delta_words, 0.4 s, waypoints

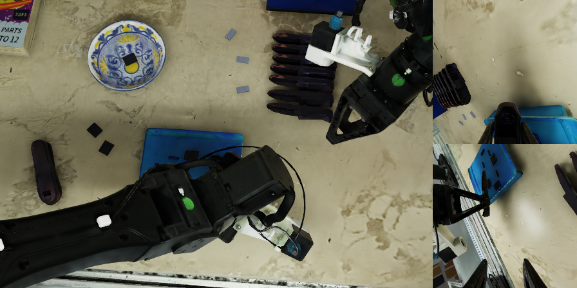R 134 722 253, -56 76 -34, 50 63 59, 39. L 10 791 193, 28 88 38, -51 47 -72, 26. Camera 860, -4 95 31, 100 4 0

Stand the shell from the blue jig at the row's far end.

R left 34 tipaway 0 close 1 L right 39 up 24 away 3 tipaway 19 cw 11 tipright 7 close 26
